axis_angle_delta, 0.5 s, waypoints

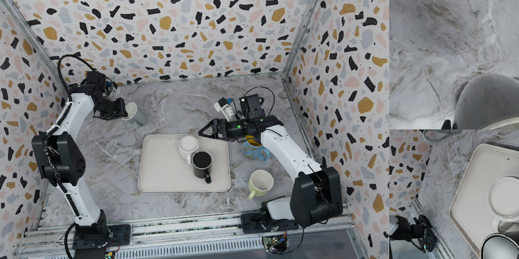R 274 -106 217, 18 86 -48, 33 -51 -79, 94. L 443 223 152, 30 -33 -90, -4 -94 33, 7. Camera -171 -40 943, 54 -2 -84, -8 -100 -2

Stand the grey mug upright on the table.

right position: -5.0 -0.1 -5.0; rotation: -0.87 -0.40 0.29 40.2; gripper: 9.5
left position: 1.4 7.1 -5.6; rotation: 0.96 0.21 -0.16 24.3; gripper: 0.0
